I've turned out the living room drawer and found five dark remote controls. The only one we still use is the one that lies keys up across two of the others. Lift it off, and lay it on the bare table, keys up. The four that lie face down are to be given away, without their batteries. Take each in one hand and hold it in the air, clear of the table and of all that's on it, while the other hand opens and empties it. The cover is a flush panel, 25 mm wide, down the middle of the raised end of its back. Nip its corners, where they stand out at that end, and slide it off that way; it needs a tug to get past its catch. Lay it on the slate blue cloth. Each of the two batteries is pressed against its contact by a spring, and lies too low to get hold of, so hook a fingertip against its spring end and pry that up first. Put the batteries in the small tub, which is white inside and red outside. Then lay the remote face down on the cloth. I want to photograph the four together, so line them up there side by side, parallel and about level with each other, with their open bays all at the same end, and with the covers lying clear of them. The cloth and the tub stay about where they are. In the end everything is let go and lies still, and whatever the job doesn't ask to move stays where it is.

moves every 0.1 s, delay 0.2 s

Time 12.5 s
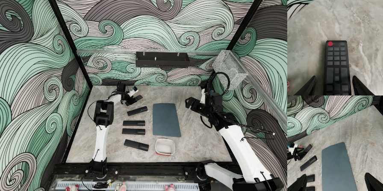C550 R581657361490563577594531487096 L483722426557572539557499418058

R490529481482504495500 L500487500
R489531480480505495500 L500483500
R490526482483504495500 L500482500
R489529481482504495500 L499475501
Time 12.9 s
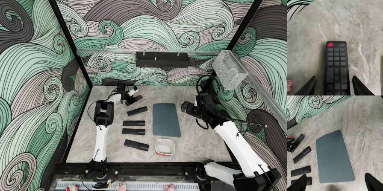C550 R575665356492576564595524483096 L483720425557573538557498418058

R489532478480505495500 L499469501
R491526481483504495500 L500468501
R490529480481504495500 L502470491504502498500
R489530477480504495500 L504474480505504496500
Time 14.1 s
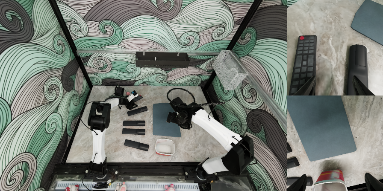C550 R559688343500598520596505474096 L486717406569565531547492412058

R497512482488502497500 L507475488512506493500
R501507486491502497500 L506480492511506493500
R503503488493501497500 L505484494510505494500
R504502489494501497500 L504488492508505494500
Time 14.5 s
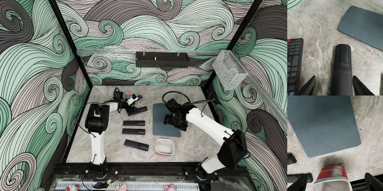C550 R556692341500599512596504473096 L488715400575558530542494409058

R505502489494501497500 L502490492507504495500
R505503489494501497500 L501490493507504495500
R504502491495501497500 L501491494507503495500
R503502493496500497500 L500492494507503496500
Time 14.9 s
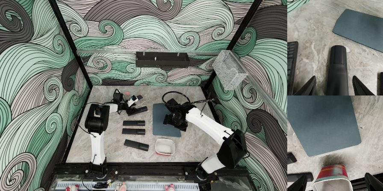C550 R556692340500599510596503472096 L490716398579554529538494408058

R502501496 L500493494506503496500
R502500498 L500491497506502497500
L499491498505502498500
L499491498504501498500
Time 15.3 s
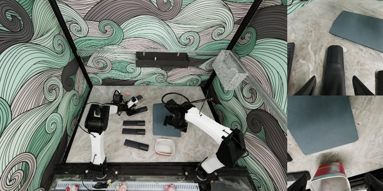C550 R556692338503600507596499472096 L490717396581551529536496407058

L498492498503501499500
L498493498503501499500
L498493498
L499493498
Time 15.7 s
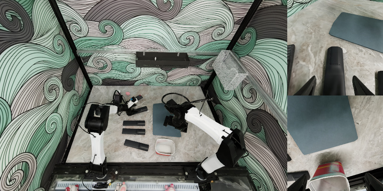C550 R557692338503600506596499472096 L490716397582550529535497406058

L499492499
L500492501
L500493501
L500497501
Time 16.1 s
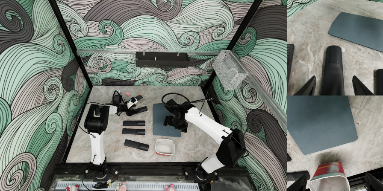C550 R557692338503600506596499472096 L490716396582549529534498406058

hold
hold
hold
L500512500
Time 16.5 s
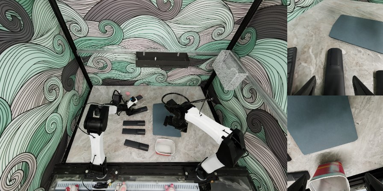C550 R557692338503600506596499472096 L490714396582549529534499406058

L500520500
L500525500
L500530499
L500533498497501500500
L500532498496501500500
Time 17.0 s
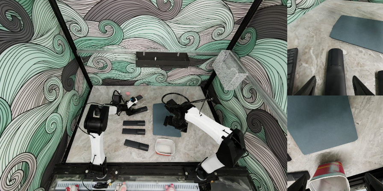C550 R557692338503600506596499472096 L490716397582547531534502406058

L500529498497501500500
L500526498497500501500
L500525498
L500526498497500501500
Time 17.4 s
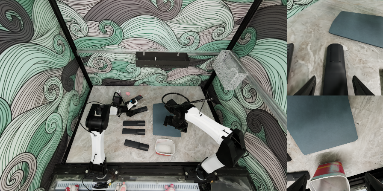C550 R556692338503600507596499472096 L490720397583548530533501406058

L500527497496500501500
L500526496496500501500
L500522496496500501500
L500520497496500500500
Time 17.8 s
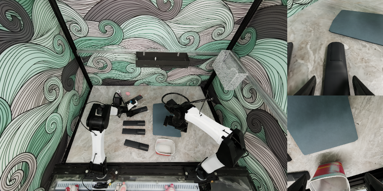C550 R557692338503600507596499472096 L490722397583547530533502406058

L500519497496500500500
L500520496495500501500
L500519496495500501500
L500517496496500501500
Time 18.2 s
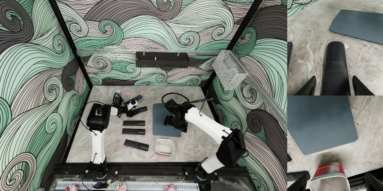C550 R557692338503600507596499472096 L490723397583547530533502406058

L500510498
L500506499
L500505499
L500505499
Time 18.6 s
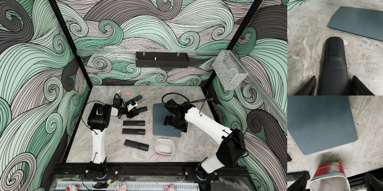C550 R557692338503600507596499472096 L490726396583547529533500405058

L500505499
L500505499
L499505500
L499505500
L498505500
L498505499
L498505499
L499505499498499501460
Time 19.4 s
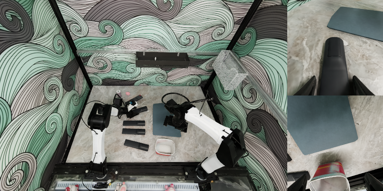C550 R557692338503600507596499472096 L490726396584547528532500405058

L498505499498499501460
L498505499498499501460
L498505499499499501460
L499505499499499501460
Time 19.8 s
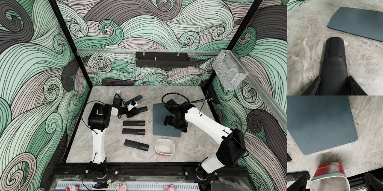C550 R557692338503600507596499472096 L490726397583547528532499405044

L499505499
L499504498
L499504498
L499504499
L499504498
L499504498
L499504498
L499504499
L498504499
L499504499
L499504498
L499504498
L498504499
R499500500500500500460 L499497498
R500500500500500500460 L499490498
R500500500500500500472 L499480498
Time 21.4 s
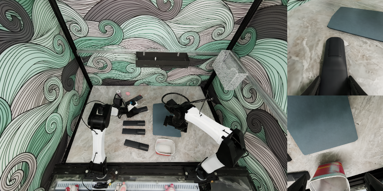C550 R557692338503600507596499472077 L490726397583547528532499405044

R500500500500500500493 L499471499
L499458499
L499446500
L501437502
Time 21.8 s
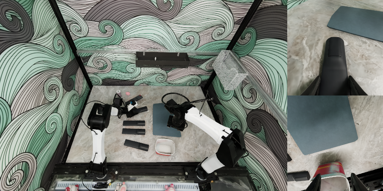C550 R557692338503600507596499472050 L490725396582550528533497406044

L503428505505501497490
L511425495509499495490
L512430498512499494490
L517434486513497493490
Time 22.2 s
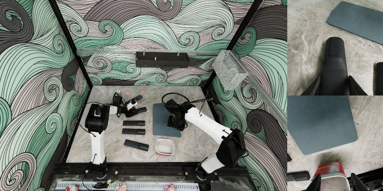C550 R557692338503600507596499472050 L488720393578557526537491408044

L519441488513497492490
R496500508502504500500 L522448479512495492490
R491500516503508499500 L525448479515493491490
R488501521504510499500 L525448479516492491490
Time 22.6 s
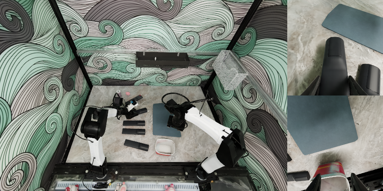C550 R556692338503600507596499472050 L490716384576559528542490410044

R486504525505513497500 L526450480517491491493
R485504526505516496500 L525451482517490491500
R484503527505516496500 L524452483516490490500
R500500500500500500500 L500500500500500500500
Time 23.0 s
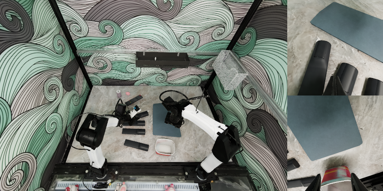C550 R552692346505599512593500463050 L496716370572560535549492413000

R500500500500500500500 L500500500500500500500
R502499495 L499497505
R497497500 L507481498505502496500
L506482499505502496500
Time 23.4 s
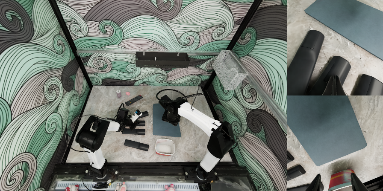C550 R550692348507599513592499460050 L495720367568564535552491415000

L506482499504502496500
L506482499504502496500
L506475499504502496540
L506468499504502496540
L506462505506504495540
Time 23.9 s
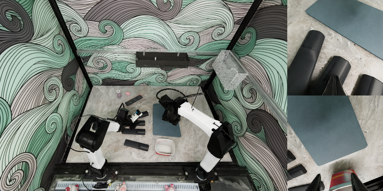C550 R550691349506599514592500460050 L495720366568564536553491415014

L505458514508507495516
L503463527511510494509
L502467535513511492500
L501475535512511492500
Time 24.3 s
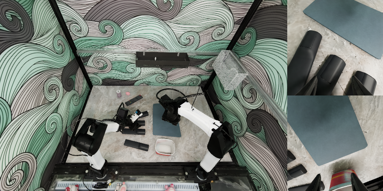C550 R550691349506599514592500460050 L495716366568565534550492414055

L503484524509511493500
L505483520508511493500
L506480519509510492500
L505479521509509492500
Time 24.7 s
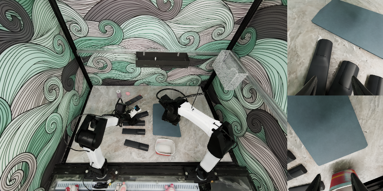C550 R550691349506599514591500460050 L493715374571563532545495411055

L505480519509508492500
L505480518508508493500
L505479517508508493500
L504479518508508493500
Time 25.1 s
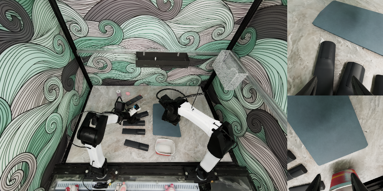C550 R550691349506599513591500459050 L493716377573561531541497409055

L504480516508507492500
L505481513507506493500
L506481510506505493500
L506479510506504493500
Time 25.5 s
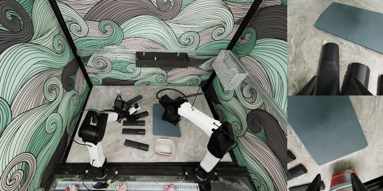C550 R550691349506599513591500459050 L492716380574560529538498408055

L506479510506504493500
L506479510507504493500
L506479510507504493500
L505481509506503494500
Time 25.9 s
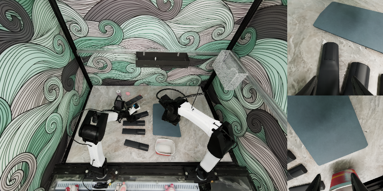C550 R550691349506599513591500459050 L492715380575560529537498407055

L504486507505502495500
L503491504503502497500
L502495502
L501498501
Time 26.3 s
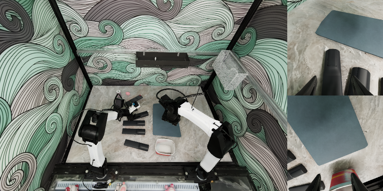C550 R550691348506599513591500459050 L494711382579554529535500406055

hold
hold
hold
hold
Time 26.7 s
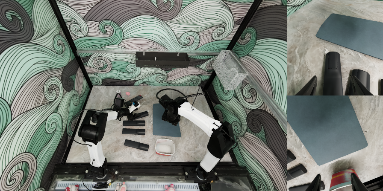C550 R550691348506599513591500459050 L494710383579554529534501406055

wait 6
L496511501499499502500
L493520502498498503500
L492527503497497504500
L493527503497497504500
L494522502498497504500
L495514502500498503500
L496511502
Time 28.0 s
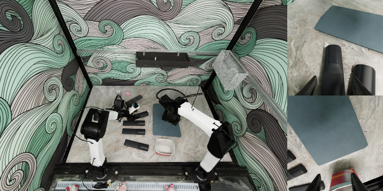C550 R550691348506599513591500459050 L492718383577557528535497407055

L497512502
L497514500
L497515499
L497515499
